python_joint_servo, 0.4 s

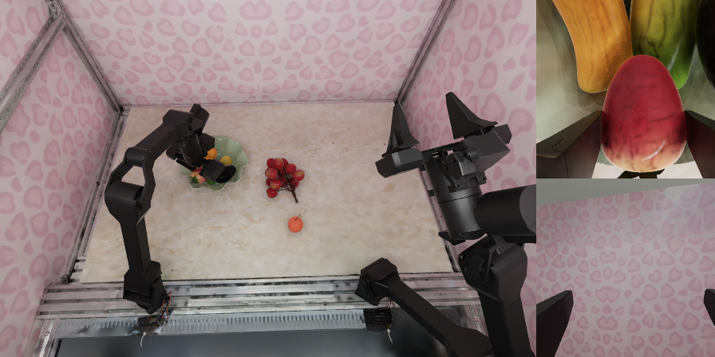R joints -28 33 76 -20 12 -5, 157 -263 570, 90 23 38, 25 -97 0, 86. L joints 33 117 94 -67 0 17, 371 196 79, 0 -1 -100, -55 -84 1, 45. Camera -170 -14 901, 53 -1 -85, -3 -100 0
right.servo_j([-0.483, 0.581, 1.332, -0.350, 0.207, -0.088])
right.gripper.move(0.086)
left.servo_j([0.568, 2.034, 1.634, -1.170, 0.004, 0.299])
left.gripper.move(0.045)

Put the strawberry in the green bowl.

left.servo_j([0.569, 2.039, 1.610, -1.142, 0.004, 0.300])
left.gripper.move(0.061)
